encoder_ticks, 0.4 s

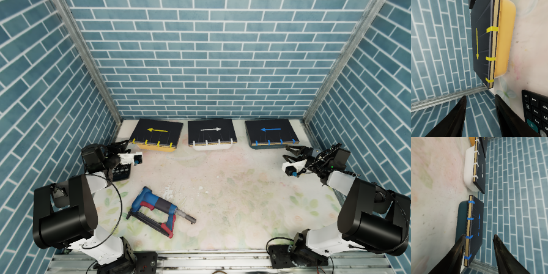R joints -29 87 39 10 -62 -116, 364 -340 154, 76 58 -29, 32 6 95, 48. L joints 21 96 42 29 34 102, 437 368 137, 90 -25 -36, -36 5 -93, 48. Camera -74 39 800, 64 -3 -77, -5 -100 1
1712,3033,2491,2161,1344,726,48,2285,3139,2524,2376,2432,3204,48

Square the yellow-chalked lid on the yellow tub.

1712,3033,2491,2161,1344,726,48,2269,3102,2554,2251,2378,3206,48
